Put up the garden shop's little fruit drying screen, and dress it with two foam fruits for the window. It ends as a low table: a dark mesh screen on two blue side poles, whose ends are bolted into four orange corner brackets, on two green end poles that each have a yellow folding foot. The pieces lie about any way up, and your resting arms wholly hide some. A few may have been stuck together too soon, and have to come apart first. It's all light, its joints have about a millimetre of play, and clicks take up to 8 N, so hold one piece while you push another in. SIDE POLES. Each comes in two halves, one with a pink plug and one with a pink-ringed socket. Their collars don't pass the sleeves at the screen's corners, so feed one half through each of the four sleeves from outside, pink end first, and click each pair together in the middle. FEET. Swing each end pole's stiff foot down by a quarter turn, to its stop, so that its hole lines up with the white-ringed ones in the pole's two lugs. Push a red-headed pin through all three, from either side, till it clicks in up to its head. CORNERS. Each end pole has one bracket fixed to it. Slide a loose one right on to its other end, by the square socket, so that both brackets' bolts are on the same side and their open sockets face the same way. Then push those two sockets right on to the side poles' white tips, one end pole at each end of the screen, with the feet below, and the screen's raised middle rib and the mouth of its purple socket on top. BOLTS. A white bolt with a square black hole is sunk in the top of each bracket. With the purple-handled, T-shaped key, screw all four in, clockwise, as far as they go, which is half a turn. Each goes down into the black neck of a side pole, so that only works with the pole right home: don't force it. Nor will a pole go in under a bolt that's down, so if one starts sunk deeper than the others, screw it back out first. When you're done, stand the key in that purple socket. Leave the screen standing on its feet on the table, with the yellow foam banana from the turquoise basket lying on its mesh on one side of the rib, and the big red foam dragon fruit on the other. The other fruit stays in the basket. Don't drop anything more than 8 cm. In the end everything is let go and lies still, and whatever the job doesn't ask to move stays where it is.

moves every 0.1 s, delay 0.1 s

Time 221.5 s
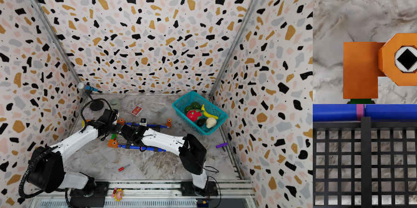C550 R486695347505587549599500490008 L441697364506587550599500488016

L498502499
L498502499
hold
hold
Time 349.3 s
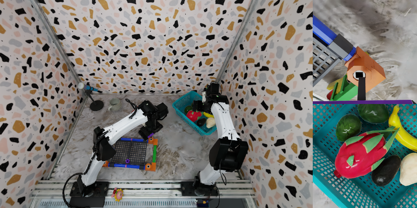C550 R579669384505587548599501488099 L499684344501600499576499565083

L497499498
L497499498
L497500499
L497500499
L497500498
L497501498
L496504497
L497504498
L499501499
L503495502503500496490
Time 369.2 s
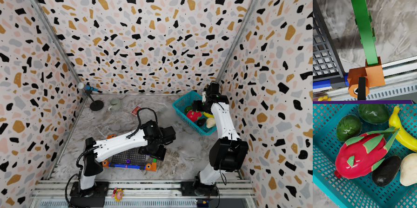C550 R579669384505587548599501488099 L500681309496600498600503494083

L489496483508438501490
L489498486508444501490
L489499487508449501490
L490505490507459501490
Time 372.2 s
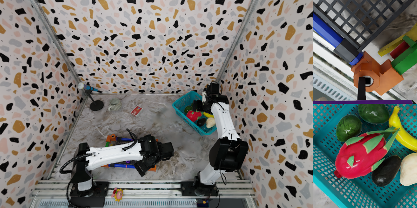C550 R579669384505587548599501488099 L495687302493600503576504564083

L505499501498500496490
L505499501499500496490
L505499501499500496490
L504499501499500497490
L503499500
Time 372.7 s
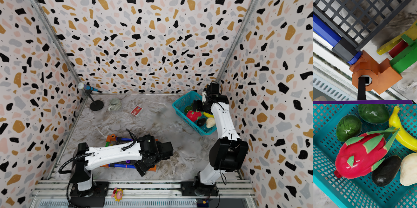C550 R579669384505587548599501488099 L496687302495600502576502565083

L501498500
hold
hold
hold
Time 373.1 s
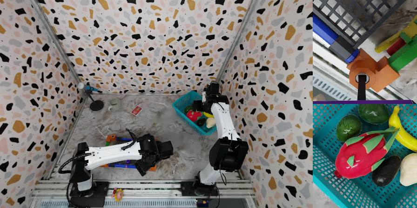C550 R579669384505587548599501488099 L497686302496600502576502564083

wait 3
L499501500
L499503501
L499503501
L499504501
L500503501
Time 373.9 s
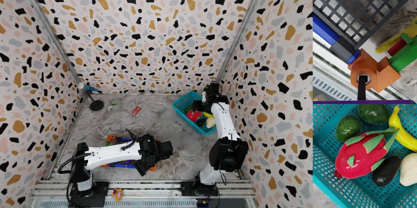C550 R579669384505587548599501488099 L496687302496600502577502564083

L500504501
L500503501
L500503501
L500502501
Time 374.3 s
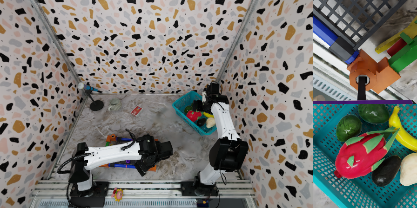C550 R579669384505587548599501488099 L496687302496600502577502564083

L499502501
L499502501
hold
hold
hold
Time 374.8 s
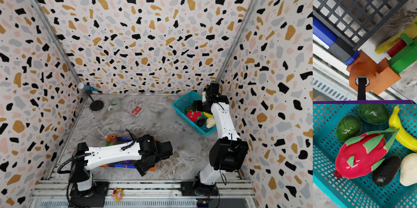C550 R579669384505587548599501488099 L496688302496600502577502564083

hold
L500501500
L500502500
L500503500
L500504500
L500504500
L500504500
L500503500
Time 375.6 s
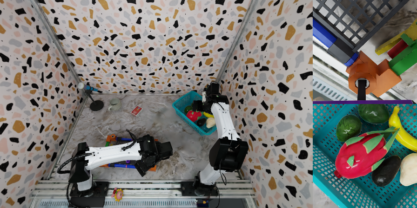C550 R579669384505587548599501488099 L496689302496600502577502564083

hold
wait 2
L500500500500508500490
L499499500500516500490
L499499499499534501490
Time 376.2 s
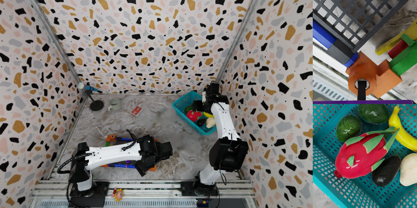C550 R579669384505587548599501488099 L496689302496600502580502560083

L499500499499548501490
L499500499499559501490
L499500499499565500490
L499500499499568500490
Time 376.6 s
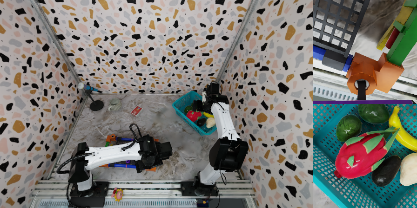C550 R579669384505587548599501488099 L496689302497600502600503509083

L500500499499569500490
L500500499499569501490
L500501500499570501490
L500501500499570501490
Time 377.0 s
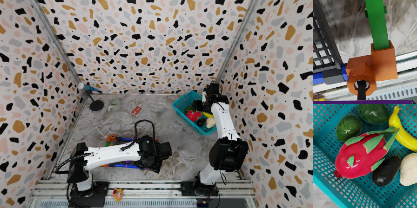C550 R579669384505587548599501488099 L496689302498600502589503454083

L500501499499570500490
L500501499499570500490
L501501499499571500490
L501501499498571501490
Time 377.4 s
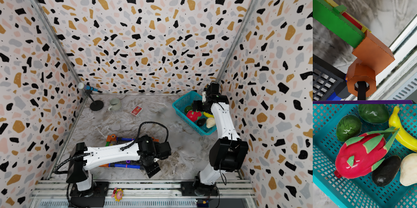C550 R579669384505587548599501488099 L496690302499600502535502406083

L501501499498571501490
L502501498498571501490
L502501498498571500490
L502501499498570500490
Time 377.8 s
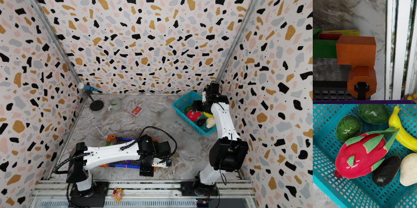C550 R579669384505587548599501488099 L496690302498600501478500403083

L502501500499570500490
L502501499499564500490
L502501499499557501490
L502501499499543501490
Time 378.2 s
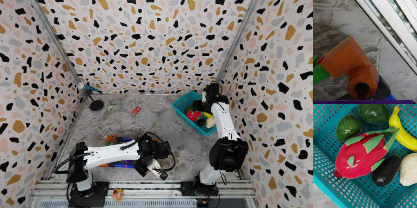C550 R579669384505587548599501488099 L495690303498600500426499433084

L502501499499532501490
L502501499499521501490
L502501499499513501490
L502500499499497500490
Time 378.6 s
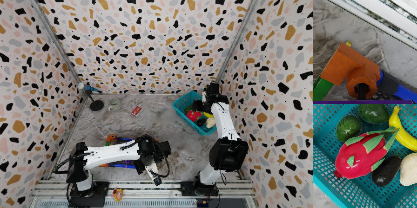C550 R579669384505587548599501488099 L495690303498600500412499453083

L502500499499484500490
L502500498499484500490
L502500499499488500490
L503497499499493500490
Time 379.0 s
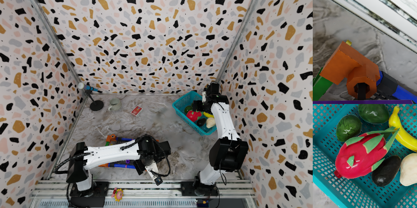C550 R579669384505587548599501488099 L495690302498600500417498445083

L503495499499496500490
L503490499499497500490
L504485499
L504482499
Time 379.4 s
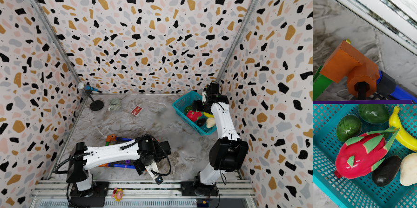C550 R579669384505587548599501488099 L495688302498600500418498443083

L504483499
L504489499
L505494499
L506498499
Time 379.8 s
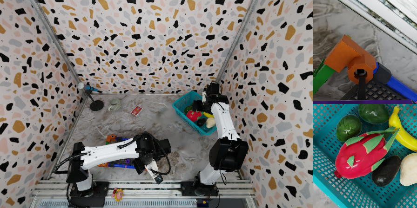C550 R579669384505587548599501488099 L494684302497600500418497443083

L507498500
L508498500
L509498500
L508500500
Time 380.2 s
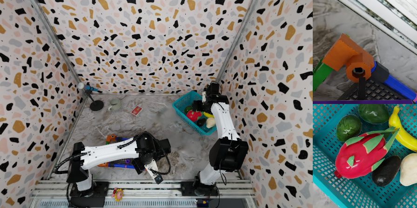C550 R579669384505587548599501488099 L495684302497600500418498442083

L505501499
L503501499
L502500499
L502499499
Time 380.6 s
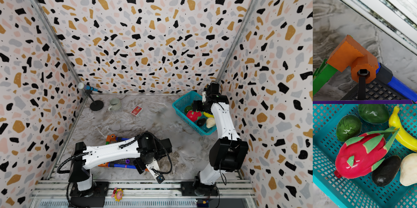C550 R579669384505587548599501488099 L496684302497600500419498441083

hold
hold
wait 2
L497496502501496500490
L494491504501491500490
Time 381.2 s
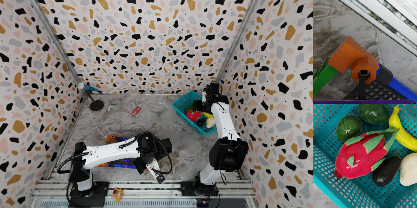C550 R579669384505587548599501488099 L496684302498600499419498441083

L490489506501486500490
L486489508501483500490
L483490509501480500490
L480488508501477500490
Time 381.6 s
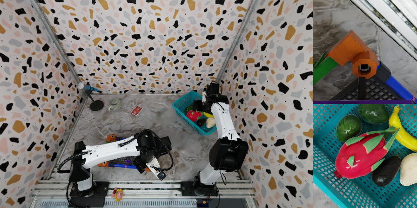C550 R579669384505587548599501488099 L495683304497600499429497430083

L476488508502474500490
L472490508502471501490
L467491509501464501490
L464492511502458502490
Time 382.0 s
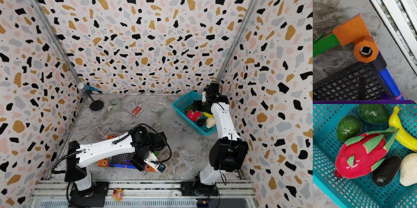C550 R579669384505587548599501488099 L489680307499600499450499413083

L459491511502450502490
L456492511503444502490
L453493510503441502490
L453495509503439502490
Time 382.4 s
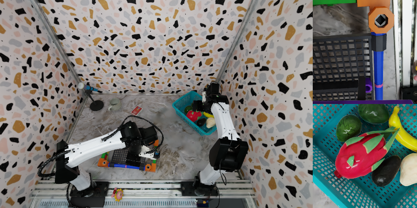C550 R579669384505587548599501488099 L477677311499600499507499400083

L453497507503438502490
L454498505503438502490
L455500503504438502490
L455501501504437502490
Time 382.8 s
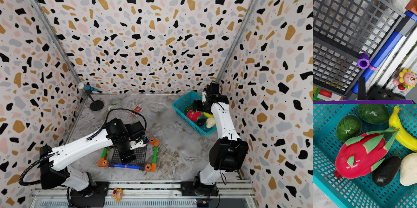C550 R579669384505587548599501488099 L464676313499600500563500423083

L455504500504437503490
L455505499504437503490
L456507498504437504490
L456508496504437504490
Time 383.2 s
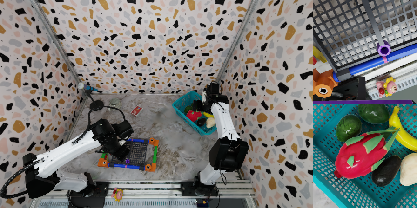C550 R579669384505587549599501488099 L453676312499600500597501474083

L457510495504438504490
L458511493503438504490
L461513493503443504490
L464514492503447504490
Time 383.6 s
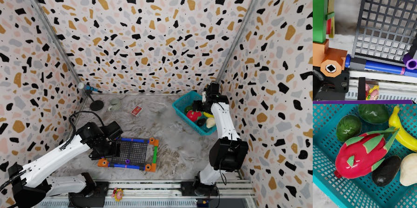C550 R579669384505587549599501488099 L442679310498600501594501533083

L471519493503458505490
L477522495502467505490
L484518499502479505490
L489512502503487504490
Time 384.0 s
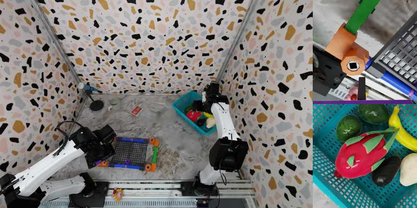C550 R579669384505587549599501488099 L437683308496600500580503559083

L492506503503494503490
L492505502503497504490
L491505500502498504490
L491505500502499504490
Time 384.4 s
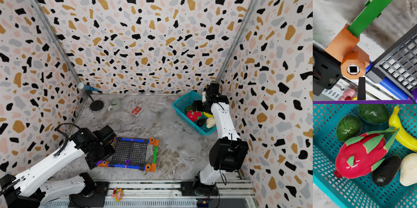C550 R579669384505587549599501488099 L437684308496600501577502563083

L492504500501500504490
L495502500
L497501500
L498501499
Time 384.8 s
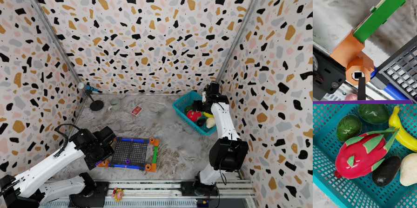C550 R579669384505587549599501488099 L436684308494600503577503564083

hold
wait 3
L500502498
L500503497499499500490
L500504497
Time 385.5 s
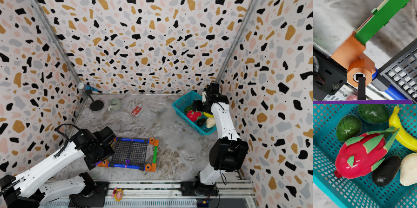C550 R579669384505587549599501488099 L435685308492600502577505564083

L500504498
L501503499
L502502500
L503501501
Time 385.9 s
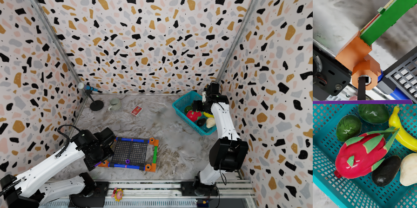C550 R579669384505587549599501488099 L434686307491600501576506564083

L503500501
L503500501
L503500501
L503500501
L502500500
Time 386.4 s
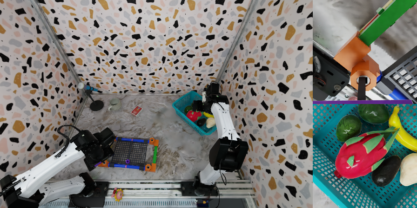C550 R579669384505587549599501488099 L435686308492600502576505565083

hold
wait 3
L501501498
L501501498
L501501498
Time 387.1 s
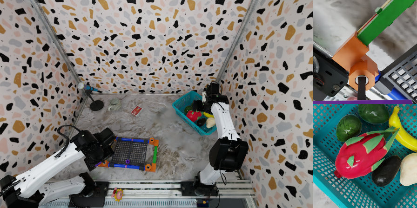C550 R579669384505587549599501488099 L435687307493600502576504564083

L500502499
L500503500
L500502500
hold
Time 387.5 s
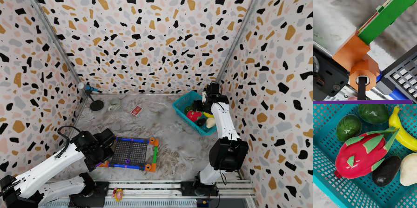C550 R579669384505587549599501488099 L435687307493600502576504564083

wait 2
L500501500
L500502500
L500503500
L500503500
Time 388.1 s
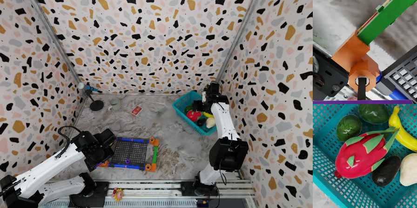C550 R579669384505587549599501488099 L435688307493600501576505564083

L500503500
L500502501
hold
hold
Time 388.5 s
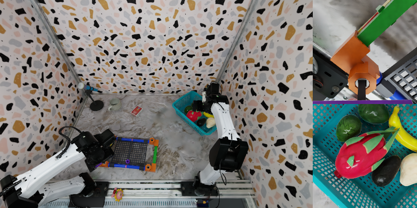C550 R579669384505587549599501488099 L435689307493600502576504565083

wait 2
L500501500500508500490
L500501500499516500490
L500501501499534500490
L500501501498549500490
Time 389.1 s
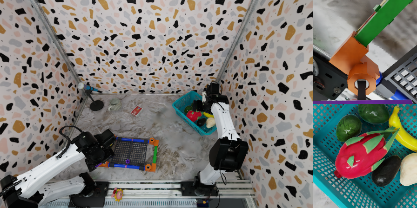C550 R579669384505587549599501488099 L435689307493600502583505555083

L501501501498560500490
L501501502498566500490
L501501502497568500490
L501501502497570500490
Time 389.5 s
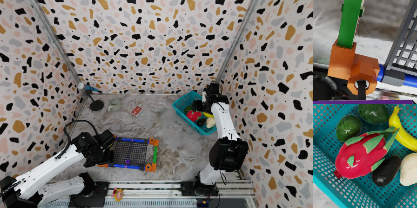C550 R579669384505587549599501488099 L435689307494600502600506502083

L502501502497571500490
L502501502497571500490
L502501502497571499490
L502501502497571499490
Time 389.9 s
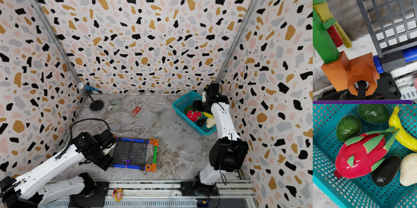C550 R579669384505587549599501488099 L434689307494600501580506441083

L502501502497571499490
L502501501497572499490
L502501501496572499490
L503501501496572499490
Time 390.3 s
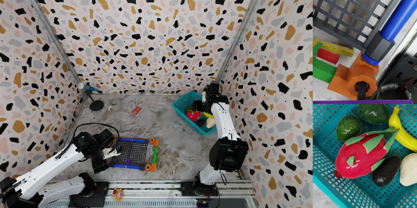C550 R579669384505587549599501488099 L434690307495600501519502402083

L503501501496572499490
L504501501496571499490
L504502501496571499490
L504502500495571500490
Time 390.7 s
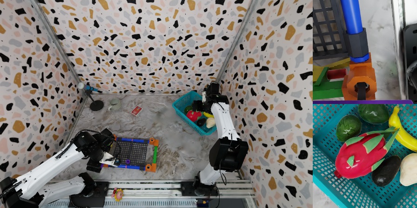C550 R579669384505587549599501488099 L434690307495600501463499407083

L504502500495565500490
L504501499496558500490
L503501499496544499490
L503500499497533499490
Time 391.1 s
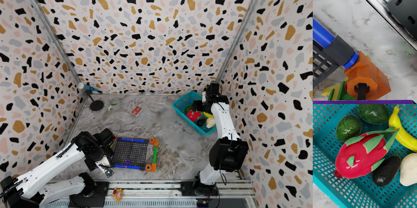C550 R579669384505587549599501488099 L434690308494600500418496443083

L502501498497522499490
L502500498497514499490
L502500498498498499490
L502500498499486499490
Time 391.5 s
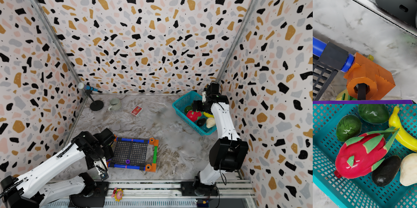C550 R579669384505587549599501488099 L434690308494600500412495452083

L502500498499486499490
L502499498498489499490
L502497498498494499490
L502494498498497499490
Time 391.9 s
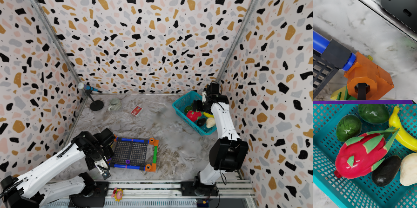C550 R579669384505587549599501488099 L434690308494600500418495443083

L503489498
L503484498
L504481498
L503480498
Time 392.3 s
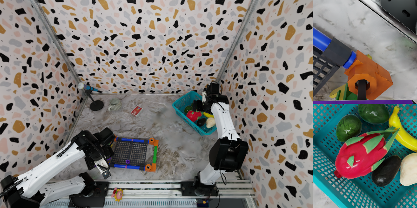C550 R579669384505587549599501488099 L434688308494600500419495442083

L502486497
L502490497
L502494497
L503494498
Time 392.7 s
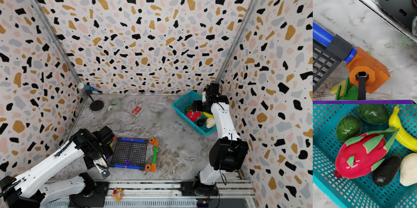C550 R579669384505587549599501488099 L434686307494600499419494442083

L504494499
L504494500
L504495500
L502497499
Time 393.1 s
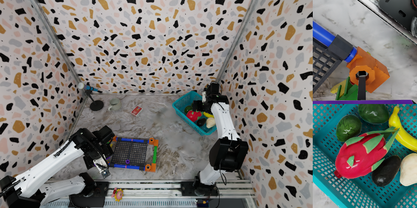C550 R579669384505587549599501488099 L435684308495600499419495441083

hold
hold
hold
hold
